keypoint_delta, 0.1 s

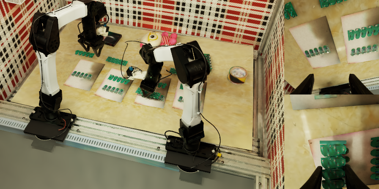R 23 1020 961, -19 98 6, 39 2 92, 36. L -233 908 1114, -1 100 0, 82 1 -57, 58. Camera 1068, 0 73 68, 100 0 0

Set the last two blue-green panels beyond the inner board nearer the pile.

R500487532497499511484498494 L500500500503500497496500502
